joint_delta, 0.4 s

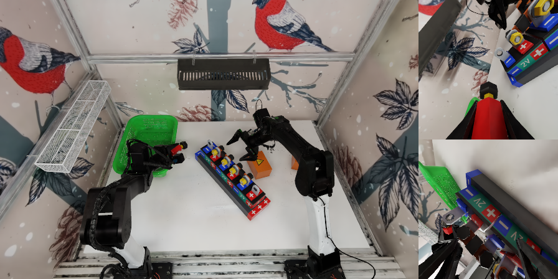R joints 17 131 119 -62 -45 47, 448 -54 130, -1 73 -69, -43 -62 -65, 90. L joints 2 93 45 31 43 70, 435 199 171, 71 -66 -24, -52 -26 -81, 32. Camera -111 72 887, 64 -1 -77, -2 -100 0

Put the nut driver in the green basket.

R497405386554645369501 L555516677126446552468
